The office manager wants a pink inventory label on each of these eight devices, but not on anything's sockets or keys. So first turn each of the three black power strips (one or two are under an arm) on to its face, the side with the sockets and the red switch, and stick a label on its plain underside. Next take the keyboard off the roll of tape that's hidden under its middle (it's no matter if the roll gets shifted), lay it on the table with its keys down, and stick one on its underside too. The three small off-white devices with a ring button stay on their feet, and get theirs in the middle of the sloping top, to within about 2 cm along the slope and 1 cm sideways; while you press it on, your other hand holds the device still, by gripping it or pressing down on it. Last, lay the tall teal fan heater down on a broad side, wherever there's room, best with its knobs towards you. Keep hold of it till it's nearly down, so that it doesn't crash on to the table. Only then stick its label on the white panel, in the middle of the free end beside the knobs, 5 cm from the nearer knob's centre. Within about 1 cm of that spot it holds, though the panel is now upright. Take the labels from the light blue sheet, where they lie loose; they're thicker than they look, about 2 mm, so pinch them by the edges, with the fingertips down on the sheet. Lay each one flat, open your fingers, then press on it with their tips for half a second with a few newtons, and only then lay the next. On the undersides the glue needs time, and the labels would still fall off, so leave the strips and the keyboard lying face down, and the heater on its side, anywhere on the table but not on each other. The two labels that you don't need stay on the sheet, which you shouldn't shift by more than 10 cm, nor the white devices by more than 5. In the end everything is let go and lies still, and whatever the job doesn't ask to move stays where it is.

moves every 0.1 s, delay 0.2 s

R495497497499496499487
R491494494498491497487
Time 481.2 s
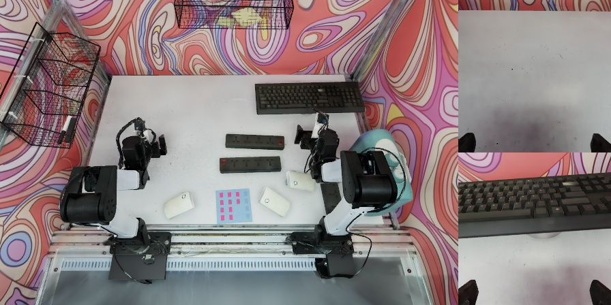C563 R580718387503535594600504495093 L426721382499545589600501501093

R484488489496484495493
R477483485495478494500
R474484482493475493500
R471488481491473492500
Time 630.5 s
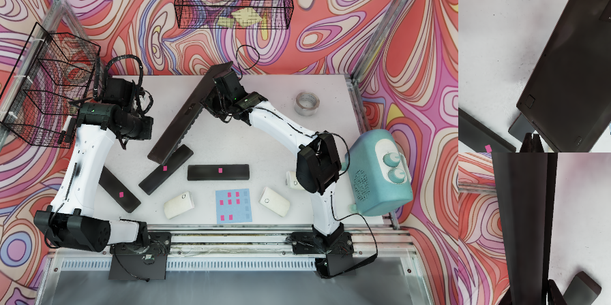C563 R479687393439561550559578479023 L436678360505591540599499490000

R501496500
R501496500
R501496500
R500496500
R501496500
R500496500
R500496500
R500496500
R500497500
R500497500
R490505507501502504490
R480514515502503508490
R471522522502505511490
R473526522502505510490
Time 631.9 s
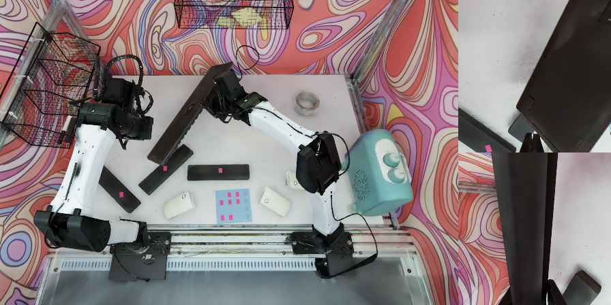C563 R478686393438560551559578479023 L436678360505591540599499490000

R472536524500506510490
R471537526500506511490
R467535530502507513490
R472526526503506512490
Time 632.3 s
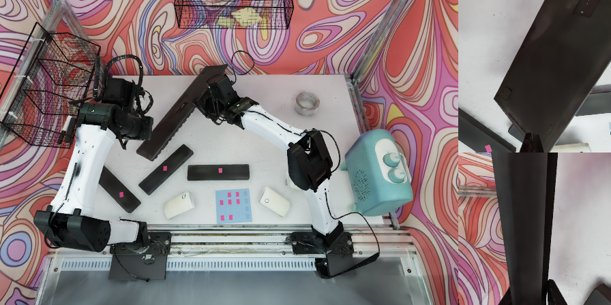C563 R471692397435554553550583477023 L436678360505591540599499490000

R472522526504506513490
R470515527506507515490
R466513532508507518490
R473507526507506515490
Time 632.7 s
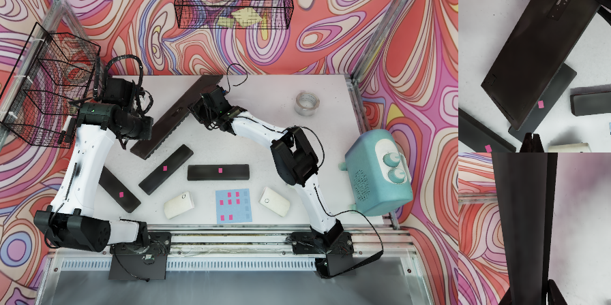C563 R464705402434551555544586473023 L436678360505591540599499490000

R479516521507505514490
R485520518507505514490
R486521518508505514490
R490524514508504512490
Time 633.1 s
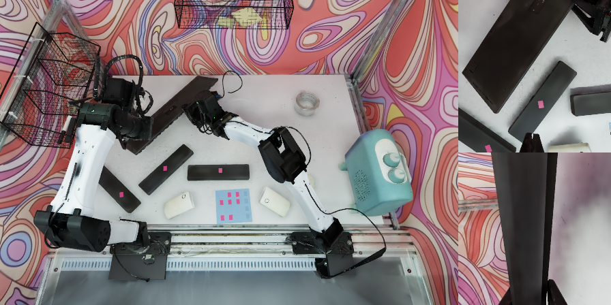C563 R457711406431542559533591474023 L436678360505591540599499490000

R495523509507503510490
R498519507507502509490
R500517505507502508490
R500513506506502507490
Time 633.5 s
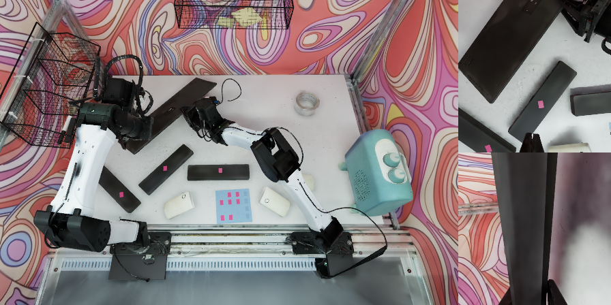C563 R454718409430534562526594477023 L436678360505591540599499490000

R501514505506502506490
R501516504505502505490
R502518504505502505490
R502521503504502505490
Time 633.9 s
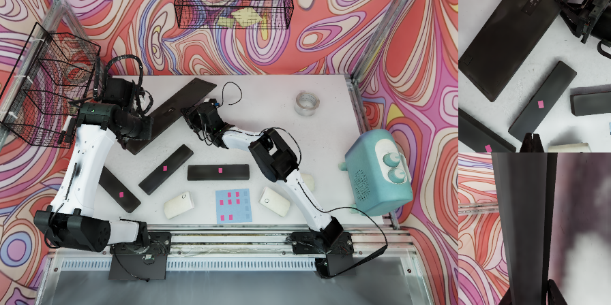C563 R454720409428529564522596481023 L436678360505591540599499490000

R503522503504502505490
R503521503504502504490
R503517503503502504490
R503513503503502503490
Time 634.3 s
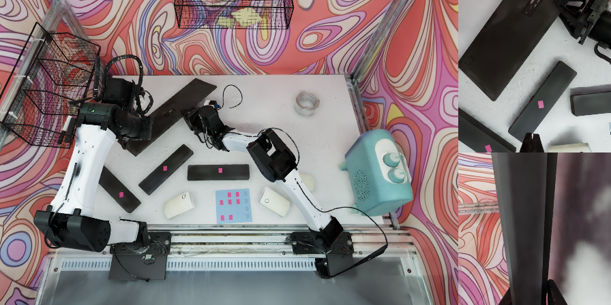C563 R454722409428526564519597483023 L436678360505591540599499490000

R503510503503502503490
R502509504503502503490
R503510504503502503490
R503511503502502502490
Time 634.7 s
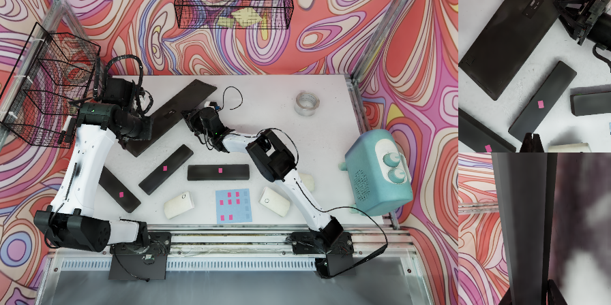C563 R454723409428525564518597483023 L436678360505591540599499490000

R503511503502502502490
R502508502
R502502502
R501496502
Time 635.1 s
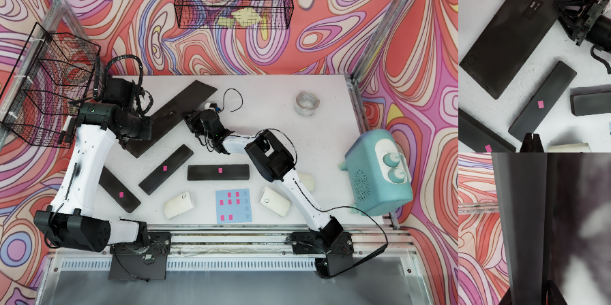C563 R454726409428523565517597484023 L436678360505591540599499490000

R500494502
R500495502
R500496501
R500497501
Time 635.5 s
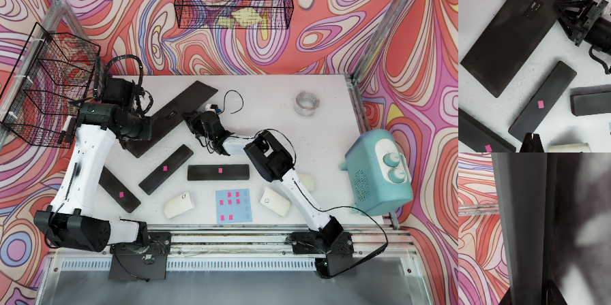C563 R455727409428522566516598485023 L436678360505591540599499490000

R500498501
R500498501
R500498501
R500498501
R500498501
R500498501
R500498501
R500498500
R500498500
R500498500
R500498501
R500498500500500500526 L506506494499500500524
R500498500500500500526 L513511488498499500524
R500499500500500500540 L521517481496498500517
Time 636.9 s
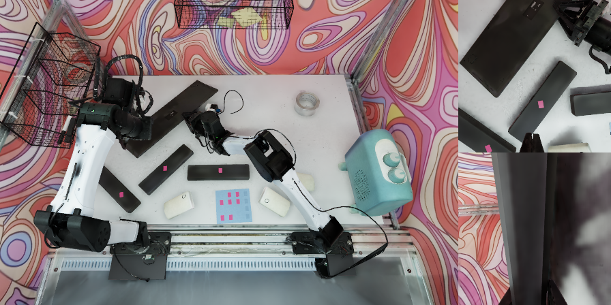C563 R455727409428521566516598485025 L436678360505592540599499490004

R500503500499500498523 L525516477497497500500
R501505499498500497513 L518511482499495500500
R501508499498500497500 L517512482499494500500
R502509499497500497500 L518514482498493500500
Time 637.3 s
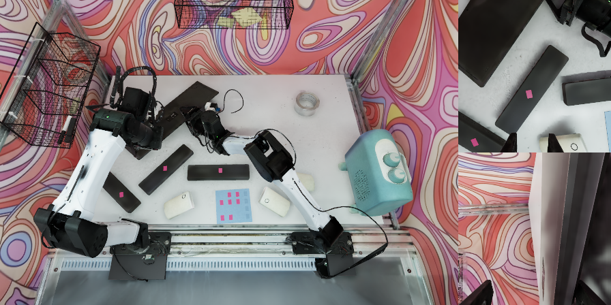C563 R454724410428518566513598487069 L444686353506594533599499487024

R502509499497500497500 L516512484499494501500
R501509498497500497500 L517513483498493501500
R501507498498500497500 L518514482498492500500
R501505499 L516512484499493500500
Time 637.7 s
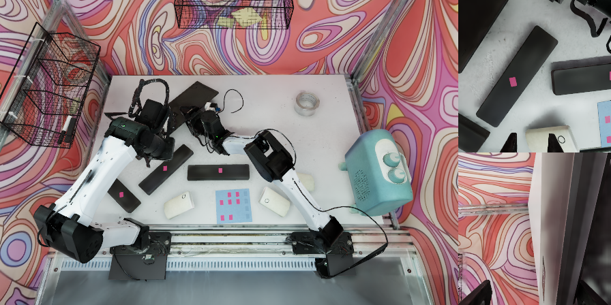C563 R454725410428519566514598487070 L451692347504596528599499489024

R501503500497500495500 L517514483498493500500
R500501500495500493500 L519515482498493500500
R499499501495500493500 L516513484499494500500
R499498501492500490500 L517516483497493501500
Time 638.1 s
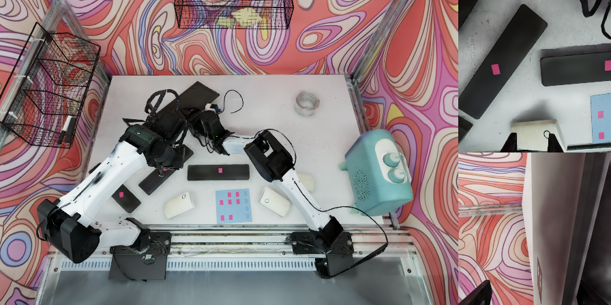C563 R454727409428523566517597483070 L458697340503597524600499491024

R499498501490500487500 L519518483497492501500
R500497500491500488500 L517517485497493501500
R501498499490500487500 L518519483496493501500
R503501497489500485500 L519520482496493501500
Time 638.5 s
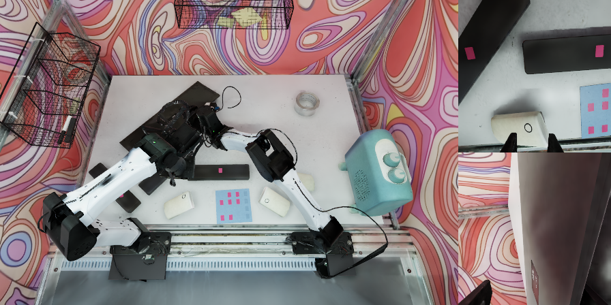C563 R454727410431536563526593475070 L465703334503598520600498493024

R504504496490500487500 L517517484497494501500
R508509493488500485500 L519520481496494501500
R512517489486500482500 L521520480495493501500
R511516490487500484500 L518518482495494501500
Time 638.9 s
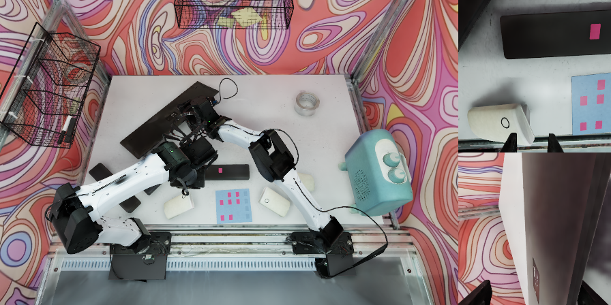C563 R453724411435547559534588467070 L472709328502599516600499495024

R516520486487500483500 L520520480494494501500
R521530481485500481500 L522521479494494500500
R521534482486500482500 L519518480495495500500
R518522485490500487500 L520520478494495500500
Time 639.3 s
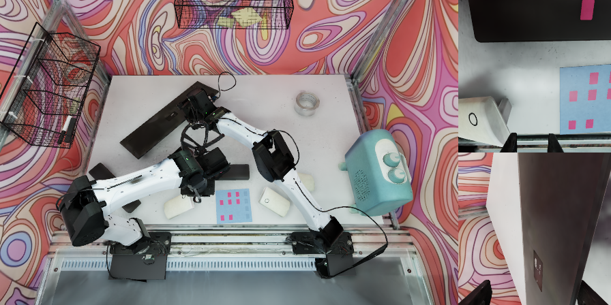C563 R455721409440560554543580459070 L479715322501599512600499498024

R518519486492500489500 L521521477494494500500
R518522487492501490500 L518519480494495501500
R526514494493502491500 L519522479494495501500
R534508501493504491500 L520523479494494501500
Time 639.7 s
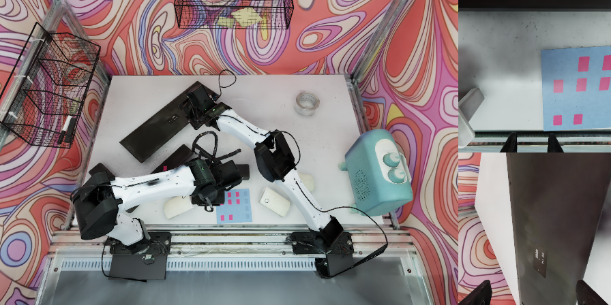C563 R457718407443565551548576456070 L486721315501600507600499500024

R532513500493504491500 L515518483495495501500
R538516509493506491500 L512518485496496501500
R539522511493506491500 L510515490497496500500
R538527511492506491500 L508517490497497501500
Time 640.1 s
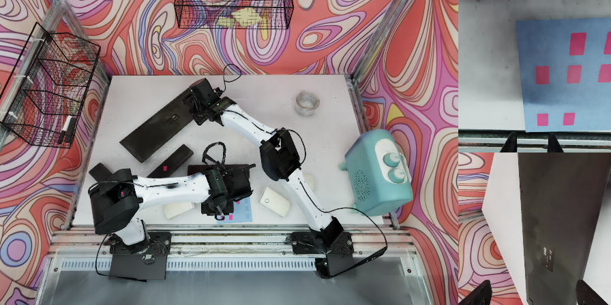C563 R462711408445565552546576455070 L492728309500600502600500502024

R530529505492504491500 L503514491497498502500
R526527503492504492500 L499511493497498502500
R522524502493503493500 L497509495498498502500
R521522502494503493500 L496509496498498502500
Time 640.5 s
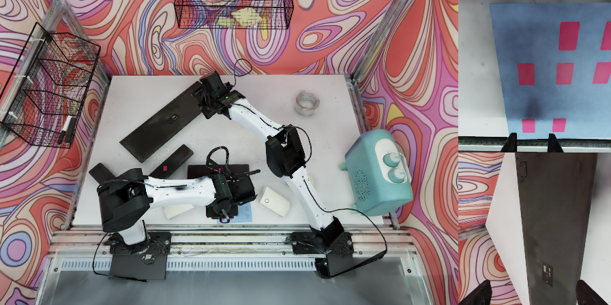C563 R472710414449566555544575451070 L495732308501600501600499504024

R519520501494503494500 L495509496498499503500
R517519501494503494500 L495508496498499503500
R517518501494503494500 L495507496499499503500
R516517501495502494500 L495506496499499503500
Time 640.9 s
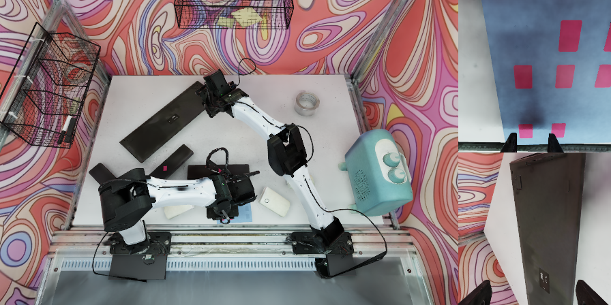C563 R475711416451567555544574449070 L496734307502600500600498505024

R516521500494502494500 L494506496498499504500
R516524499494502494500 L494506496498499504500
R514523499494502494500 L494506496498499504500
R512523497494501494500 L494505497499499503500
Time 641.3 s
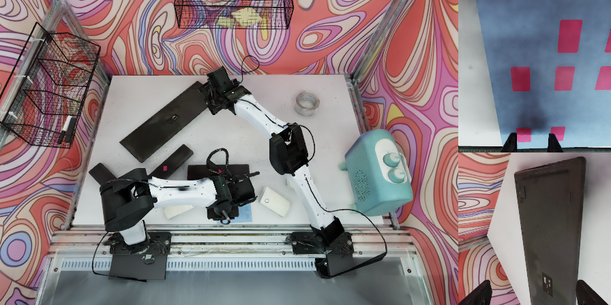C563 R478709418452567557543574449070 L496735307502600500600498505024

R509523495494501494500 L494504496499499503500
R508524494494501494500 L494503496499500503500
R508524494494501494500 L494503496499500504500
R508523494494501494500 L494502497499500504500
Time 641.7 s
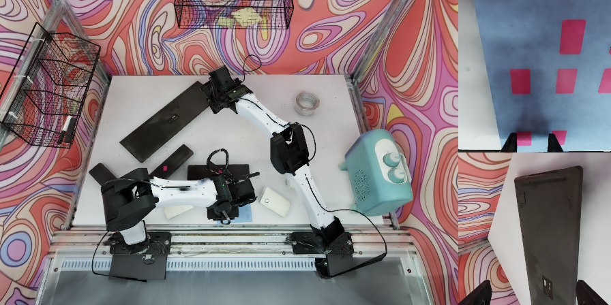C563 R479709419452567557542574448070 L496736307502600500600498505024

R507522495494500495500 L494502497499499504500
R505519496496500496500 L494501498499499503500
R503516498497500497500 L496500499
R502514499498500498500 L498500499
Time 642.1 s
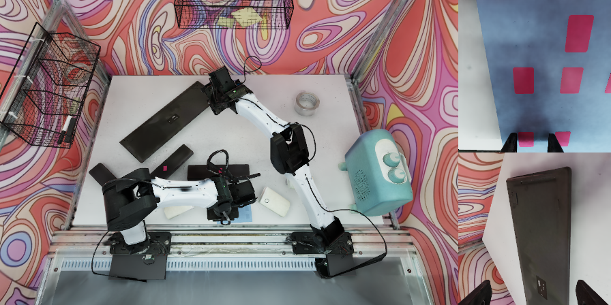C563 R480711418454570555544572446070 L495737307501600500600499506024

R502513499
R501513500
R501512500
R501512500
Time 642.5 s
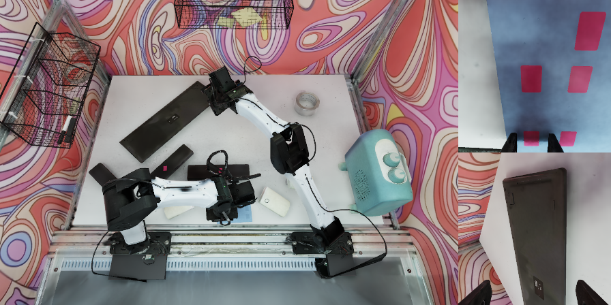C563 R481711418455571555545571445070 L494737306499600499600501506024

R500511499
R499509499
R499504501
hold
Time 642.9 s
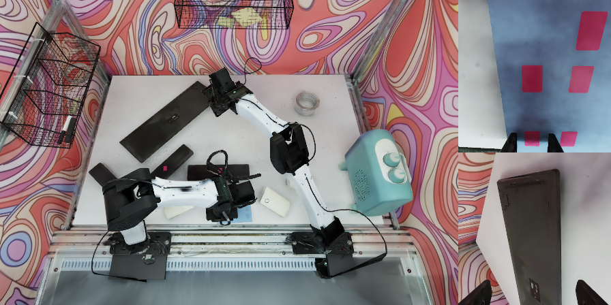C563 R481714418456572554546569444070 L494737306499600499600501506024

R498497501
R499496501
R498495501
R499496501
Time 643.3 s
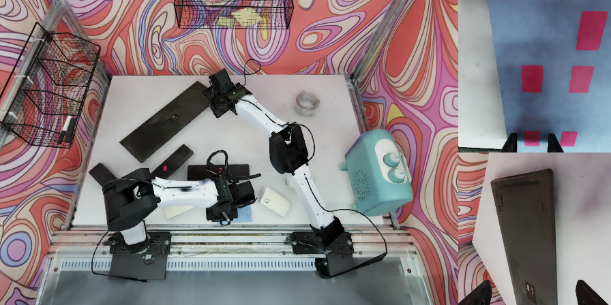C563 R481715417456573553546569444070 L494737306499600499600501506024

R499496501
R499496500
R499497500
R499497500
R499497500 L499501499
R499497500 L498504498
R500497500 L498506498
R500497500 L497507498
R500497500 L497508499
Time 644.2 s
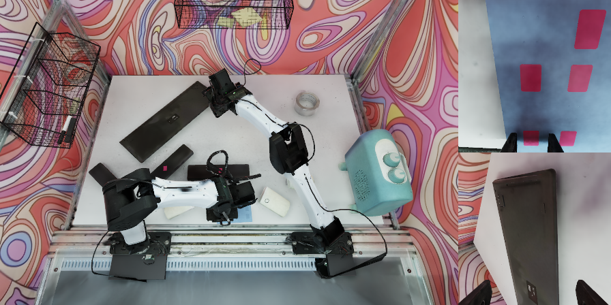C563 R481715418456572553546569444070 L495737306499600499600501506024

R499497500 L497508499
R500498500 L497508499
R500498500 L497508499
R500498500 L497508499
R500498500 L497508499
R500498500 L496506499499500501491
R500498500 L496505499499500501491
R499498500 L496505499499500501494
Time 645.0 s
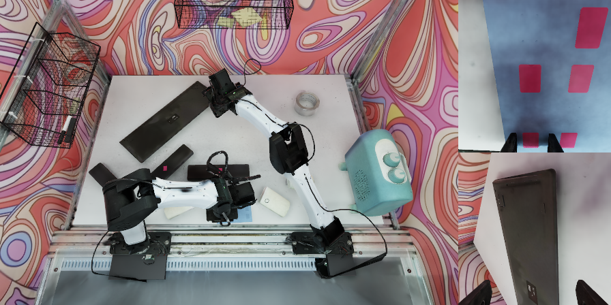C563 R481715418456572553546569444070 L495737306500600499600500506022

R500498500 L497506499
R500498500 L497506499
R500498500 L497505499
R499498500 L497503499500500501485
R500498500 L496502499500500501485
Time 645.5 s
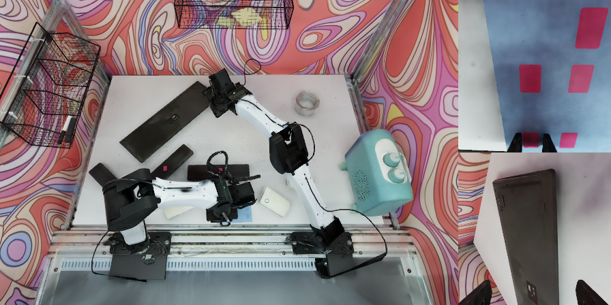C563 R481715418456572553546569444070 L495737306500600499600500506016

L497502499499500501491
L497502499500500500491
L497502499500500500491
L497502499
L497501499
L497501499
L497500499
L500500500
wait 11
L499490501
L499481501
L492470511
L486460522
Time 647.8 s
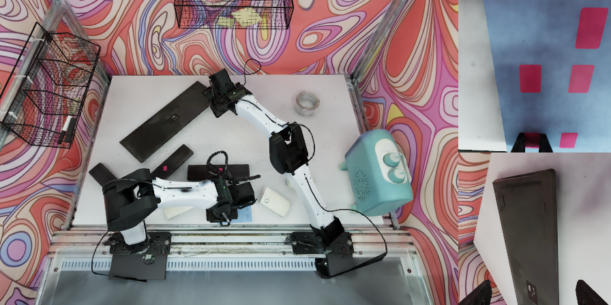C563 R481715418456572553546569444070 L494737306499600499600501506011

L479460531
L474466536501503499490
L474475530500505500490
L474480529500506500490
